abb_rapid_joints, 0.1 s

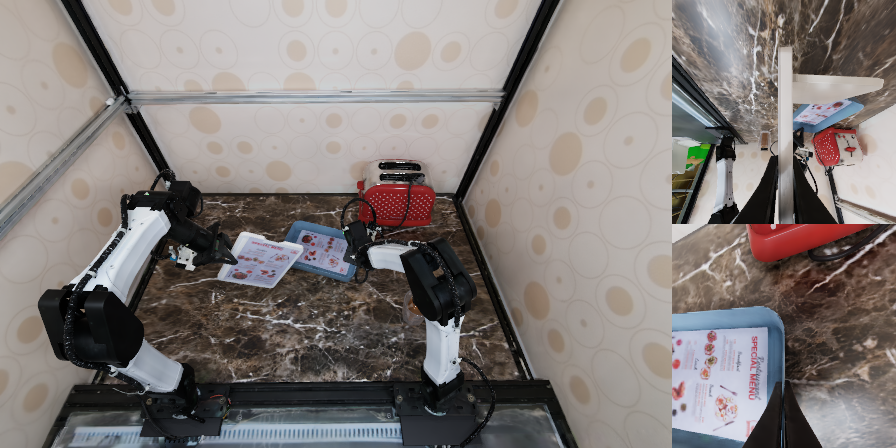R joints 27 111 64 -11 16 43, 419 -144 37, 57 -2 -82, -30 -94 -18, 2. L joints -3 90 86 -80 31 -101, 288 205 222, 7 -52 -85, 99 11 1, 14. Camera -147 -51 861, 65 -1 -76, -1 -100 1
T_ROB_R: MoveAbsJ [27.3,111.0,63.5,-10.9,16.5,43.0], vmax, fine, tool0;
T_ROB_R: g_MoveTo 2.4;
T_ROB_L: MoveAbsJ [-2.9,90.3,85.8,-79.5,31.2,-100.6], vmax, fine, tool0;
T_ROB_L: g_MoveTo 13.8;

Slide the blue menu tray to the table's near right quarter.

T_ROB_R: MoveAbsJ [26.4,105.4,62.0,-13.8,13.6,38.4], vmax, fine, tool0;
T_ROB_R: g_MoveTo 0.0;
T_ROB_L: MoveAbsJ [-10.1,93.0,95.0,-83.7,11.2,-102.5], vmax, fine, tool0;
T_ROB_L: g_MoveTo 0.0;
